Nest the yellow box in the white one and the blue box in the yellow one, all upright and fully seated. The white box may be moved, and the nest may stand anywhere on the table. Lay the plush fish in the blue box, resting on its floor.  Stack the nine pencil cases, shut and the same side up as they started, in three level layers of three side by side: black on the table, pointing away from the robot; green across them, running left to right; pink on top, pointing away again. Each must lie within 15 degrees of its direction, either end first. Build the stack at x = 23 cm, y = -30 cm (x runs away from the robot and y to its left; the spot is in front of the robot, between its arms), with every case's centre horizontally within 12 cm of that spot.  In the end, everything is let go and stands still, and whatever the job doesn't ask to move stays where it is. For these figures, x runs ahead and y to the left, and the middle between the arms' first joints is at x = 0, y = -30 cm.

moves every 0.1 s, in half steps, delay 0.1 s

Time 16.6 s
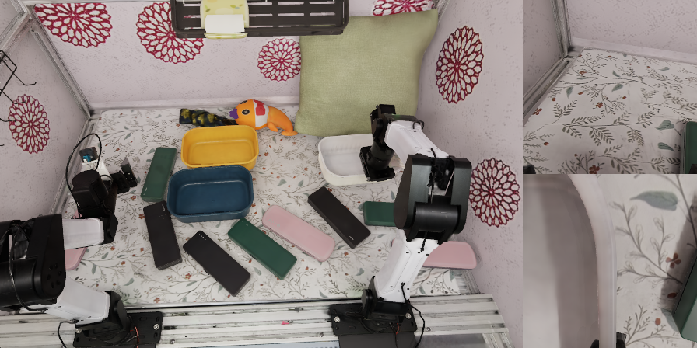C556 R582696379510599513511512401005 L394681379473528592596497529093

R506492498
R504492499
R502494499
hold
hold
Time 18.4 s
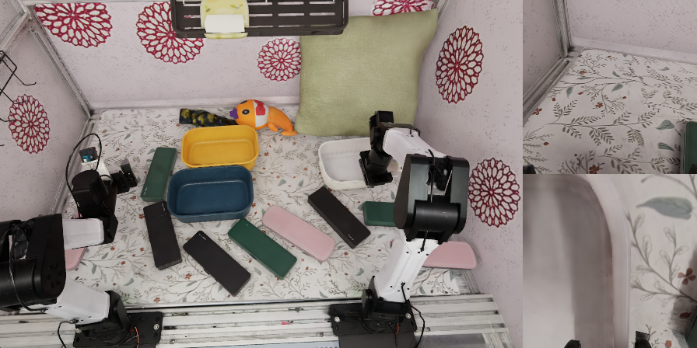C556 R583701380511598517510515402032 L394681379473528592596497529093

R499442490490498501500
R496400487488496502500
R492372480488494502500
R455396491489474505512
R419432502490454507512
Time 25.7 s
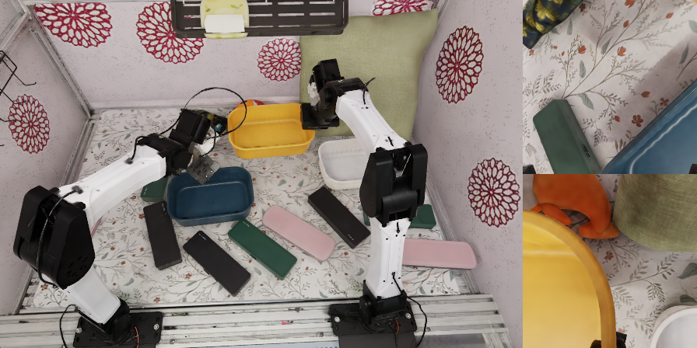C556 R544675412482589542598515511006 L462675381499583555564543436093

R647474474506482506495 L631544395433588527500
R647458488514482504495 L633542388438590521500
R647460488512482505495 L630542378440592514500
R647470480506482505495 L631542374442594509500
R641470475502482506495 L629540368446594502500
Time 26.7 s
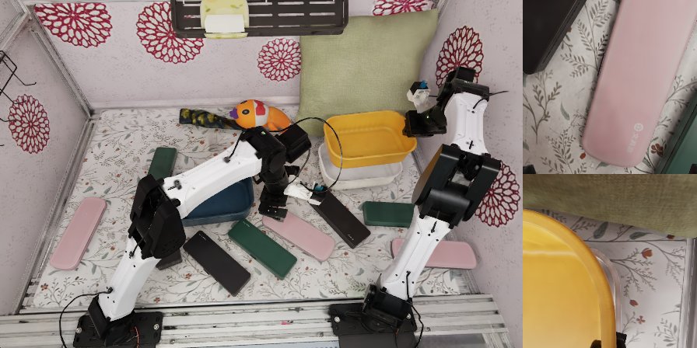C556 R611675405485590541599512511006 L522684347528596494459506409093

R497516503503494510495 L551528428474544491500
R487498504502500508495 L528526456482524497500
R487488504502500508496 L506522471486512502500
R487486504502500508496 L497518482489506505500
R487486504502500508495 L492516481487506506500
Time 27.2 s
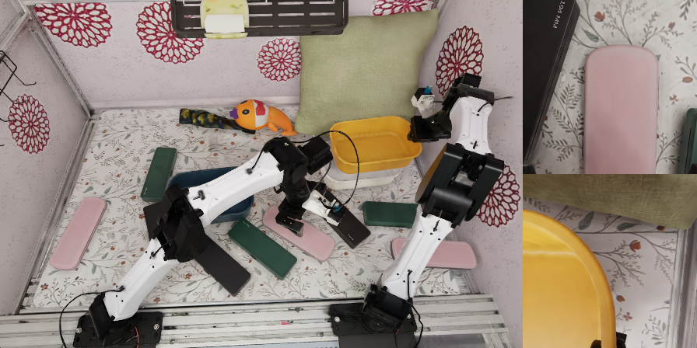C556 R612678405484590540599512512006 L532686341532593484444506417093

R487486504502500508495 L490516480487504506500
R487486504504500507496 L487518479488504508500
R487486504504500507496 L487520479488504508500
R487488504504498507496 L488520481488502508500
R487488504504498507496 L491516486492502507500
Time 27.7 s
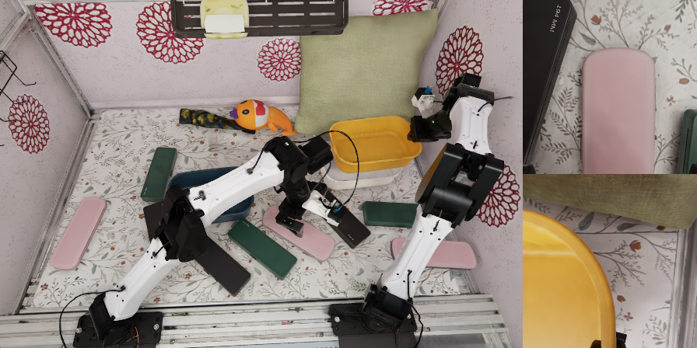C556 R611678405484590541599513512006 L531687340531593481443502418093

R490488503502498506496 L495510491495500504500
R492492500 L497500497
R496496499 L500496500
R497506497
R497508497 L500496500
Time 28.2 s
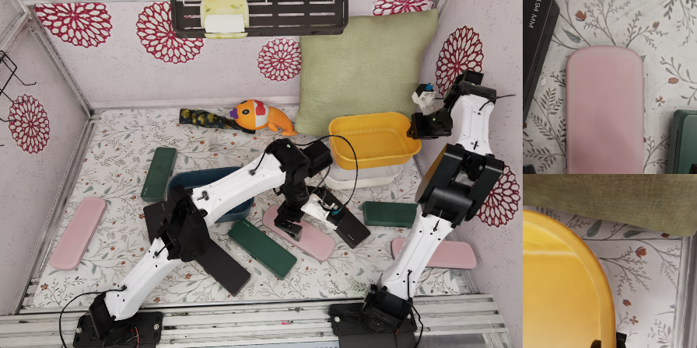C556 R610675405481589542598515512006 L530689339529593478443498418093

R499508498 L503492501
R499508498 L503490503
R499506498 L504488505
R499506498 L504490505
R499506498 L505490503
R499506498 L505490503
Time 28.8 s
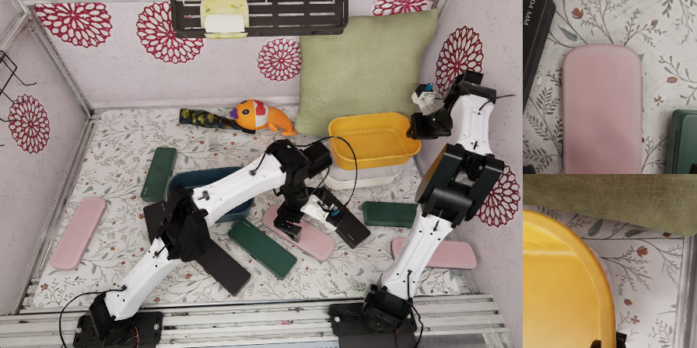C556 R610675405481589542598515513006 L530690339528593478443498418093

R499506498 L503490501
R502506499 L501490502
R502506499 L501490502
R502506499 L501490502
L501492502
L501492502
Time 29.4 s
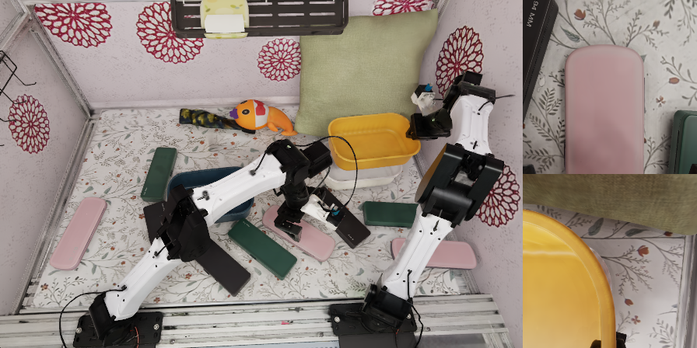C556 R610676405481589541598515513005 L530690339529593478443499418093

L500492500
L500494500
hold
hold
L498504501
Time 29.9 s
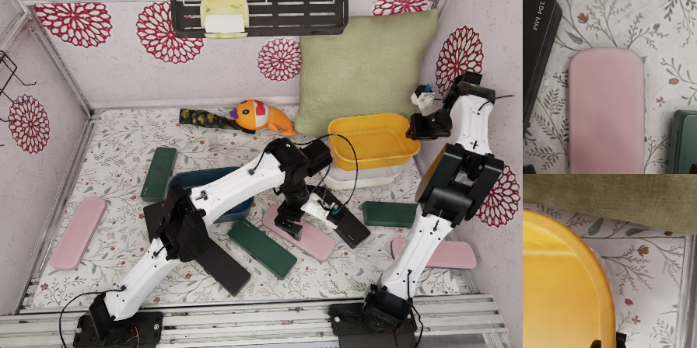C556 R610676405481589541598515513005 L530688339530593479443500418093

L500504500
R504528507502500499496 L488542514511500515500
R507556515503502497496 L477580528521500529500
R507568517505502496496 L475610535525496532500
R510558520509500495496 L478634532522496531500
R511540522511500495496 L485624519511496522500
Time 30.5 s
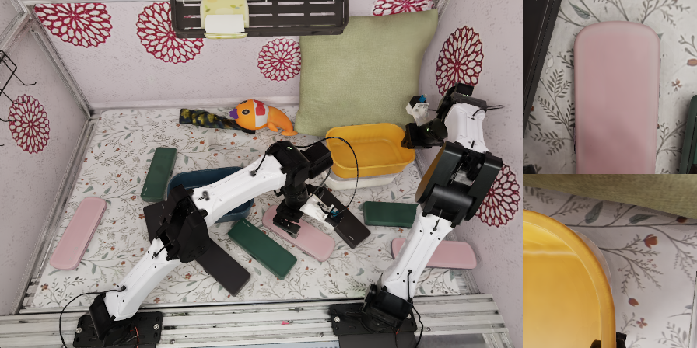C556 R609687404479590539598517512006 L528695342521597489444503418093

R511534515508502493496 L495598510504498511500
R510532514506502494496 L498582507
R510530514506500494496 L494578502497500505500
R510526514507500496496 L491566499496500508460
R510526512505500496496 L491548497496500508460
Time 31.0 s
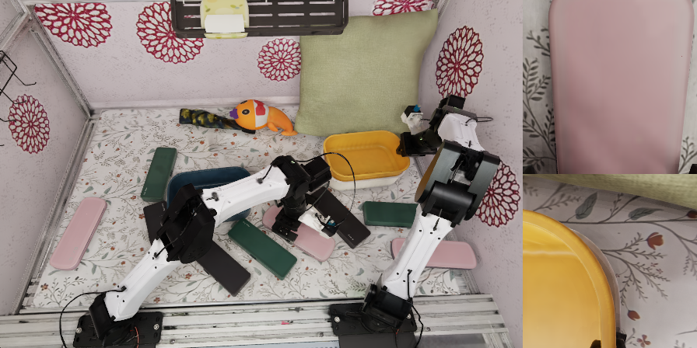C556 R609694405479589540598517513005 L527705343518598491444503417076

R509520508 L493536498495500506460
R509516501 L492536496496500508460
R508514500 L492480494495498504460
R510514499498502494496 L491424490496498499473
R510514499498502494528 L488374487496494495490
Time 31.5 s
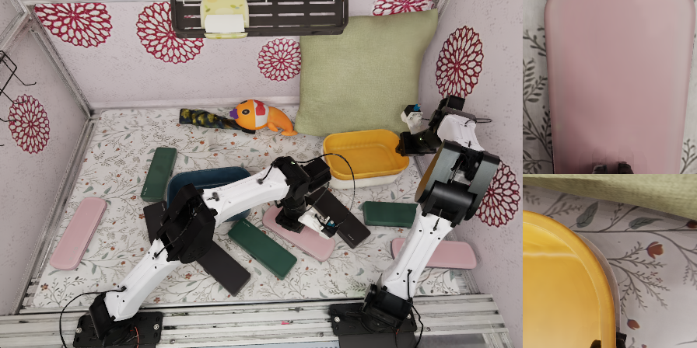C556 R609694406479588542598517514005 L528702343520598491444504417000

R510512499498502494528 L481344479496492493500
R510514497498502494521 L443358484498474501500
R510510499498502494500 L407384491499458511500
R510468497498502494500 L368432499494428514500
R505424494497502497500 L354464516493404511500
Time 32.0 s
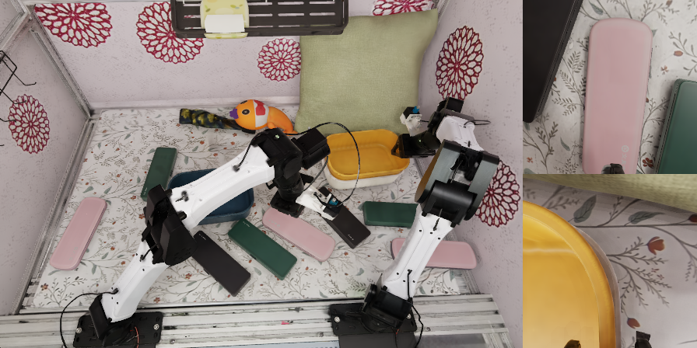C556 R609696405480589541598517513032 L520672341526597497457509410000

R495388491497498497500 L339500514493390511500
R488368487497494497500 L342514515495386510500
R451388463493482492512 L342522509495388510500
R415408442490470486512 L341526507495388510500
R371438435494456481507 L332526499495388512500
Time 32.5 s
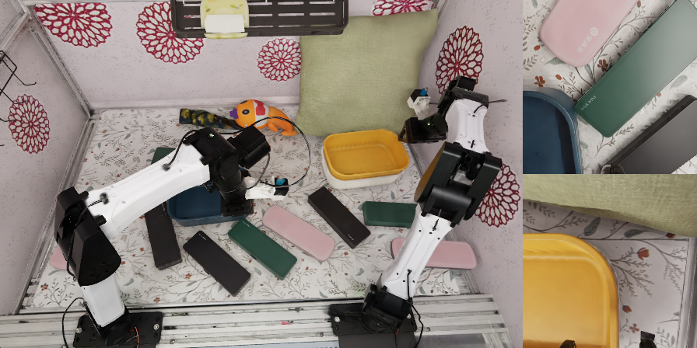C556 R606679404481590538598513517043 L484671338517599504522500402000

R350446440506448477500 L328524492496388514500
R340464434510444478500 L323522483496390516500
R341474440512446479500 L321524478495390516500
R346480441513446481500 L321524478496392514500
R346482443512448484500 L323526475496394514500
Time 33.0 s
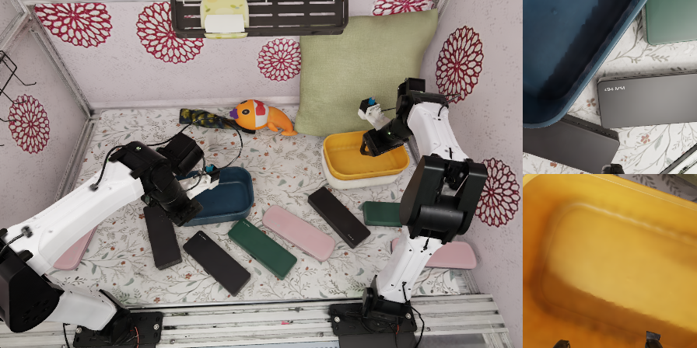C556 R571678390478594528586505551043 L450672334508599510579500439000

R346482443513450488500 L327524476499396511500
R344482443512454490500 L329524475499398509500
R344494441511458495500 L344524490504404501500
R344506441510462497500 L359526504512410492500
R338496450512462498500 L388566516515430493500
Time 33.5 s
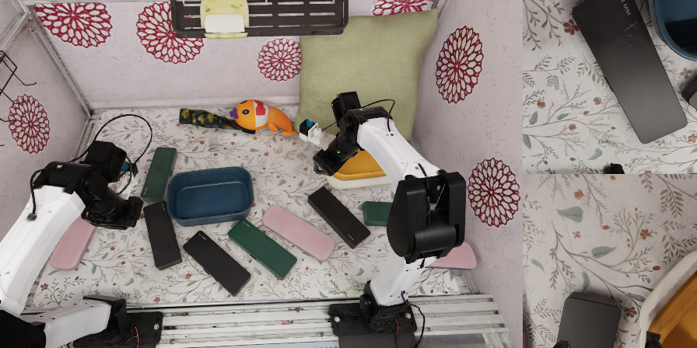C556 R536681377475595520562500579043 L418674331500598518600500504000

R332478464517460501500 L408604522517446495500
R328468465520454502500 L446630521508472500500
R329474463517452501500 L469632522505488503500
R334486451515446500500 L484600522504498505500
R339492441511440496500 L488578514499500504500
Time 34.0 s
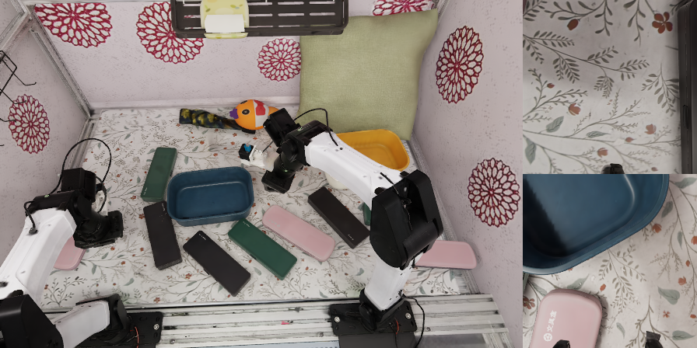C556 R500682364470594515530494595043 L407695330498598519597497526000

R346494435508442498500 L488542510
R352492433506444498500 L490522503497500505500
R374492436502452499500 L491514497497500505500
R390490442501458502500 L492512494495502504500
R424490463499474504500 L492510494495502504500
